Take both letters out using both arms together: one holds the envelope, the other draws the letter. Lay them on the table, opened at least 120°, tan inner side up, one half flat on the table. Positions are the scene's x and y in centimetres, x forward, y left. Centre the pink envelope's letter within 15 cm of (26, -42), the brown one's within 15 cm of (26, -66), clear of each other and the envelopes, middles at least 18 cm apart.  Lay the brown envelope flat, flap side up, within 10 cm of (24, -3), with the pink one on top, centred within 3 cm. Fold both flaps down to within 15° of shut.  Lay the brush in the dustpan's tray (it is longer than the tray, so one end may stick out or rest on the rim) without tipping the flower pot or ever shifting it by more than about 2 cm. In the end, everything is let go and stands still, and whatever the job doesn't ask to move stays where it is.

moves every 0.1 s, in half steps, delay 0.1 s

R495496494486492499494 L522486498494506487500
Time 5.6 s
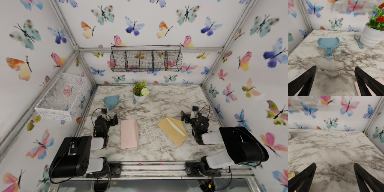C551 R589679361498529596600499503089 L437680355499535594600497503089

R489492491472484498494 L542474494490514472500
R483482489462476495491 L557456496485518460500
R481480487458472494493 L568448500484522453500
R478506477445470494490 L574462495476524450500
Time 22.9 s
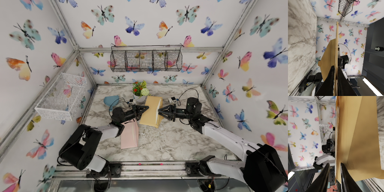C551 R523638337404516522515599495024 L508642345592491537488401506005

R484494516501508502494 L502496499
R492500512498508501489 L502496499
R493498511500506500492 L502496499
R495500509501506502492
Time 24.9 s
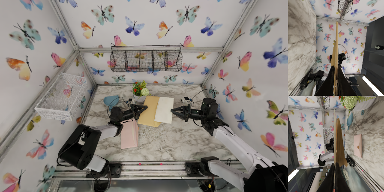C551 R544635335405514528513599495001 L506641346593490534488401505005

R531500469499492498500 L478508508
R528498468500492500500 L478508508499494498496
R532494473500494500500 L476508512497492497496
R527496472501494502500 L478508511497492497496
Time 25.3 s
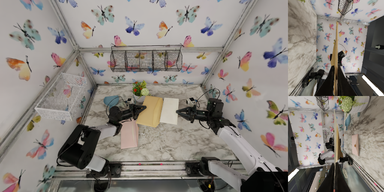C551 R551635334405515528514599495001 L504641346594491533489401505005

R519496473501492502500 L479508510497492497496
R515500474500492503500 L482508510497494497496
R515500477497494503500 L482508510497492497496
R515504480495494504500 L482508513497492497496
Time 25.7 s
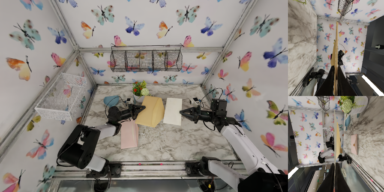C551 R555634332405516528516599497001 L503641346594491533489401505005

R515504480495494504500 L482508513497492497496
R510504481495494504500 L482510513496492498496
R503502482495496504500 L483510511495492497496
R499500483497496505500 L486510512495492497496
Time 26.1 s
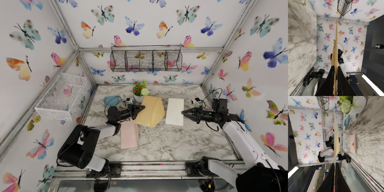C551 R557634331405517527517599497001 L502641346594491532489401504005

R498500486497496505500 L488510510495492497496
R497498487497496505500 L488510510496492498496
R498498488497496505500 L486510512496492498496
R499498493497498505500 L489510512497492497496
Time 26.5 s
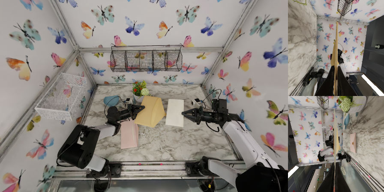C551 R557635330405517526516599496001 L502641346594491533488401505005

R500498494 L492506509497494497496
L497502505
L498496504
L500494503
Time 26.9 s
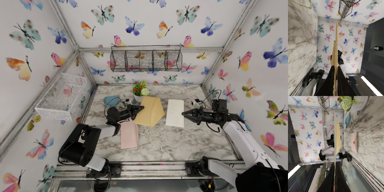C551 R557634329404515525514599496001 L501643347593490535487401507005

L498498501
hold
hold
hold
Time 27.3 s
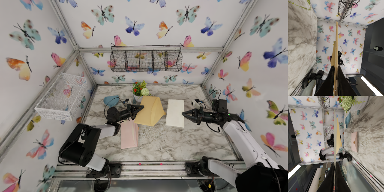C551 R557634329404515525514599495001 L500642347593490536487401506005

R510530494499498493500
R524558488498496486500
R531578484495494481500
R531586474496490477500
R529586463499488474500
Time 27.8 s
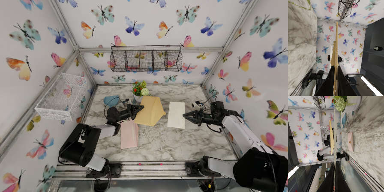C551 R561642330405519525518598493001 L500642347593490536487401506005

R529584463502486472500
R530588461500486472500
R531596459495484473500
R531598459491484474500
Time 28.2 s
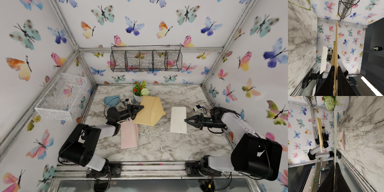C551 R567654327407529523529596496001 L500642347593490536487401506005

R531598459491484474500
R531598459491484474500
R530596461491484474500
R529600466491484474500
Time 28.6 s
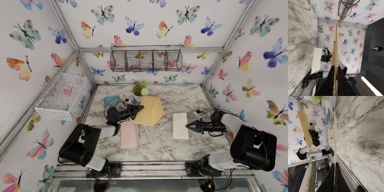C551 R572667323410540518539592494001 L500643347593490536487401506005

R524604467491484474500
R517586470492486478500
R505580478494490484500
R494578484495492488500
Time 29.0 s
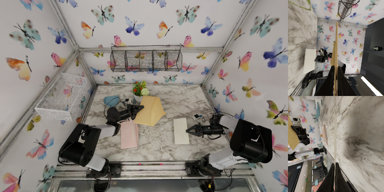C551 R576680321414549513548587495001 L500643347593490536487401506005

R483584486495494494500
R477584491493496495500
R481560493493498495521
R490534498495500497521
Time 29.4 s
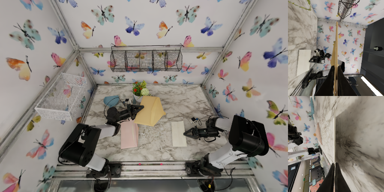C551 R573693319415551511551586496006 L500643347593490536487401506005

R496516498495500497515
R496510493492500499500
R493508488490498501500
R493506485488498502500
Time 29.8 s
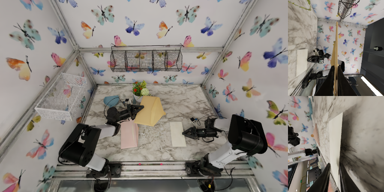C551 R574694321416552513552585498020 L500643347593490536487401506005

R506498485490498501500
R518490485490500501500
R531482487494498500500
R539476491
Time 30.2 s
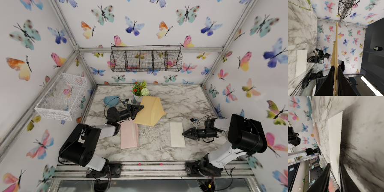C551 R574694319415552511552585494020 L500643347593490536487401506005

R500474500498496504500
R457470505499496511500
R440472509497496513500
R429466521501504517492
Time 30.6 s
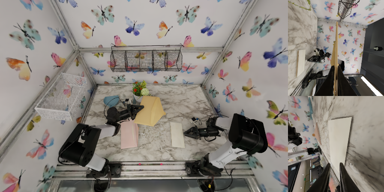C551 R574691320414551509551586494020 L500643347593490536487401506005

R430462535504510517492
R436464536506510516495
R434462543507512518500 L493516495503498510496
R431462548507512520500 L487534490504494520496
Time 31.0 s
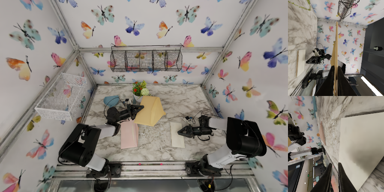C551 R562688321411546508545589494013 L500643347593490536487401506005

R435462544507512518500 L484540490504494523496
R433458551508512519494 L482550491505494527496
R430454556510512521494 L481562493504492530496
R436454554511510519500 L482562491503494529496
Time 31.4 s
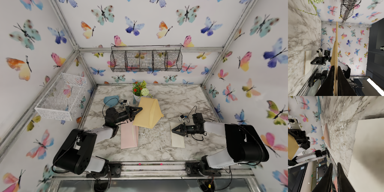C551 R551686324409540510539591491008 L497646345592498539497400503005

R433450557512510521494 L483562489504494530496
R430444559515510521494 L482562491506492532496
R433450554515510518500 L482558491506492529496
R430456551514510514500 L487544497502494522496
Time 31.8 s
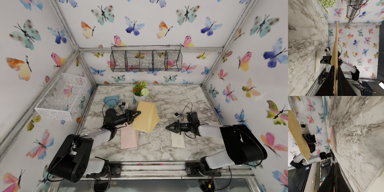C551 R540682328406532511531595491000 L495654343591509541510401500005

R426460549512512508500 L491530502500496513496
R442464543512510505500 L495516504501498507496
R444456545514512504500 L498510504
R442446552517512504500 L498508504
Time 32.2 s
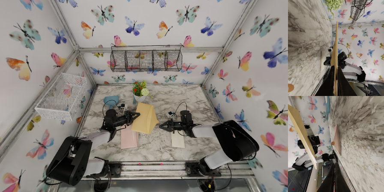C551 R529679330405529510528595489000 L493658342589514543516401500005

R455424546517512504500 L500506503
R472408539517510504500 L500506503
R494396534514510504500 L500506503
R499384527514508504500 L501504502
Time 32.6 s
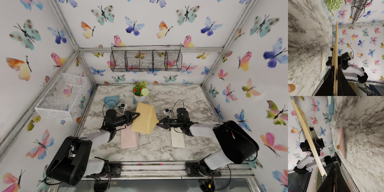C551 R522673333405529512528596490000 L493658342589515543517401499005

R489390525513508503500 L501504502
R480406520508506501500 L501504502
R460428521507506499500
R444440521507506499500
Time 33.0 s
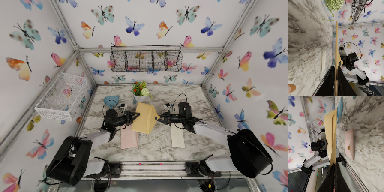C551 R519658335405528513527596492000 L493658343589515543517402499005

R438452523508508501500
R439466530508508501500
R446486535507510502500
R447494537510510502500
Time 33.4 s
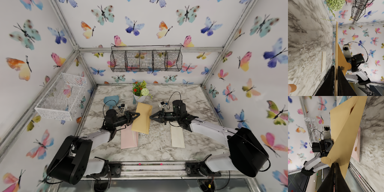C551 R510655335405530511529595491000 L493659343589516543517402500005

R465494532512510505500
R476486531516510507500
R485480531519510510500
R488484529518508509500
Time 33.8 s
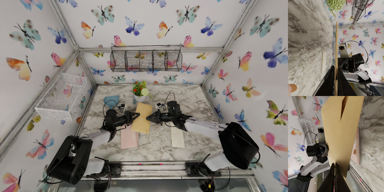C551 R506659336406532512530595488000 L493659343589516543518402500005

R500472521516506507500
R511460517514506507500
R519452513514506507500 L500496500
R516452510514504507500 L500496500
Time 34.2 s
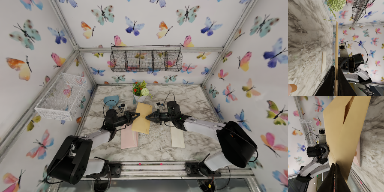C551 R505660337406531513529595489000 L493659343589516544518402500005

R519446510514504507500 L500496500
R518448509514502507500 L502496499
R518448509515502506500 L502496499
R518446509516502507500 L502496499
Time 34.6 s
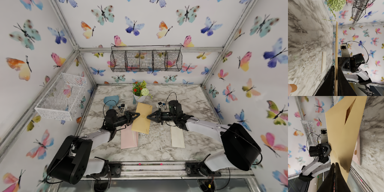C551 R508658337406531513529595488000 L493659343589516544518402500005

R515444508516502507500 L500496500
R515442508519502507500 L500496500
R513444510519502507500
R510448512519502507500
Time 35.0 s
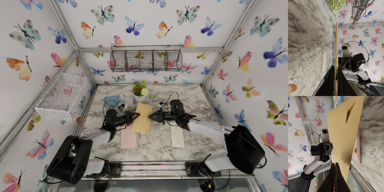C551 R510656336406531513530595487000 L493659343589516543518402500005

R506452513519502507500
R503454513519502507500
R503452513519502507500
R503452513519502507500
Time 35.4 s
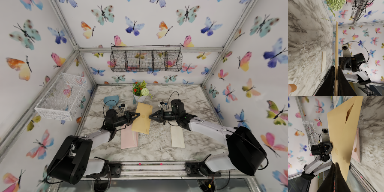C551 R510655336406532513530594486000 L493659343589516543517402500005

R502452514521502509500
R502456514519502507500
R500466513515502506500
R498478510511502504500
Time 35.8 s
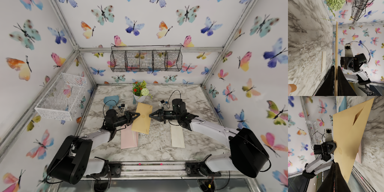C551 R511651337405529515528596491000 L493659343589516543517402500005

R500490506505500503500
R501498504
hold
hold
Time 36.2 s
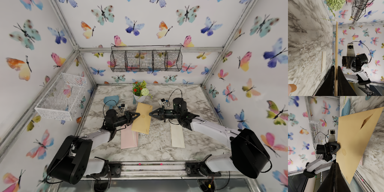C551 R511649338405527516526596495000 L493659343589516543517402500005

R499504498
R499504498
R499504498
R499504498
R499504498
R499504498
R499504498
R499504498
R499504498
R500504500
R500504500
R500504500
R495506494498498488514 L470506502500492503496
R490508488498494478514 L441512505500486503496
